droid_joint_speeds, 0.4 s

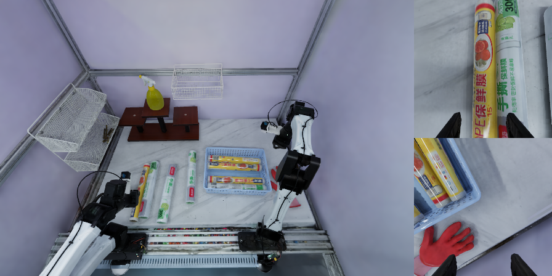R joints -20 116 118 -81 -8 -80, 407 -426 193, 20 7 -98, 85 -50 14, 54. L joints -14 31 24 -48 -8 -12, 187 280 97, 59 0 -81, -1 -100 0, 48. Camera -119 -71 884, 63 0 -78, -1 -100 -1

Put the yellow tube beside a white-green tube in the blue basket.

[0.00, 0.00, 0.00, 0.00, 0.00, 0.00, 0.40, 0.06, 0.34, -0.26, 0.30, 0.08, 0.01, 0.47]
